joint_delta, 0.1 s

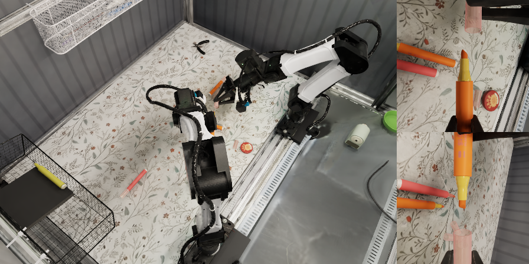R joints 19 64 24 2 -27 -97, 261 -126 120, 49 67 -55, 51 29 81, 14. L joints -42 97 65 -34 34 1, 216 -19 119, -13 -64 -76, -74 -45 50, 14. Camera -95 497 998, 32 -44 -84, -81 -59 0

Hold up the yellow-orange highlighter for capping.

R511520500524497515486 L499500501499500501486
